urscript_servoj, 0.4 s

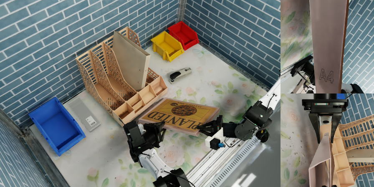R joints 93 67 43 -12 54 -30, 119 8 223, 77 53 -36, 53 -24 81, 2. L joints -15 79 36 -4 61 -78, 244 86 153, 9 -93 -35, 55 -25 80, 27. Camera -40 461 1124, 42 -36 -84, -66 -75 -1
servoj([1.6192, 1.1745, 0.7503, -0.2027, 0.9366, -0.5313]) # right
rq_move(249) # right
servoj([-0.2543, 1.3720, 0.6236, -0.0713, 1.0713, -1.3587]) # left
rq_move(178) # left

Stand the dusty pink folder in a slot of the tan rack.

servoj([1.6330, 1.1697, 0.7520, -0.2636, 0.9730, -0.4934]) # right
rq_move(216) # right
servoj([-0.2554, 1.3890, 0.6207, -0.0436, 1.0538, -1.3731]) # left
rq_move(255) # left
